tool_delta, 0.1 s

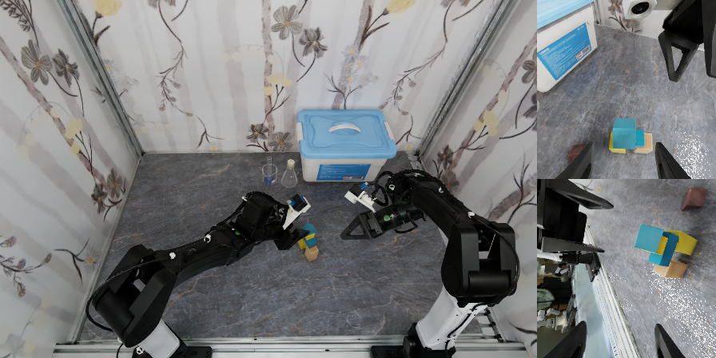R 218 731 402, -84 52 -15, 41 79 46, 58. L 90 734 435, 79 48 38, 43 0 -90, 55. Camera 905, 0 77 63, 100 0 0

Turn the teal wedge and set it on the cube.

R500500500500500500501 L498494475501498498501
